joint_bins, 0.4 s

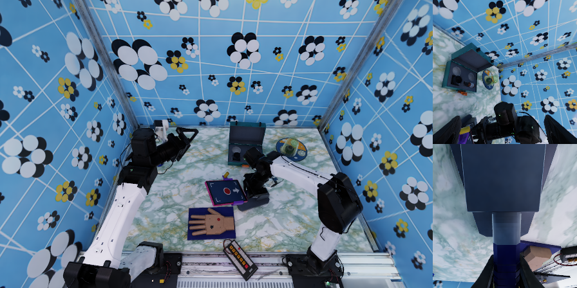R joints 35 103 76 -58 -17 106, 258 -68 79, -11 28 -95, -95 -33 1, 25. L joints -7 64 63 -14 35 -60, 339 163 356, 71 -67 -22, -10 -40 91, 91. Camera -119 67 883, 64 0 -77, 1 -100 0

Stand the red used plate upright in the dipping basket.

127 129 129 127 127 127 0 128 128 128 128 128 128 255
